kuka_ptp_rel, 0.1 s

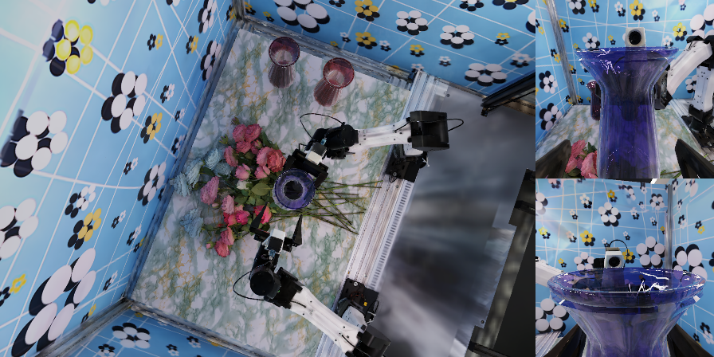R joints 24 100 60 77 -50 31, 351 -11 370, 17 91 38, 98 -17 -2, 68. L joints -12 93 70 26 77 -2, 355 60 344, 2 -100 1, -100 -2 -1, 93. Camera 405 40 1210, 2 -6 -100, -93 -36 0

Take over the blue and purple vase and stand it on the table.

R: PTP_REL {A1 0.09, A2 0.20, A3 0.08, A4 -0.26, A5 0.38, A6 0.02}
R: GRIP(57.9)
L: PTP_REL {A1 -1.14, A2 0.32, A3 0.38, A4 -0.28, A5 -1.01, A6 0.19}
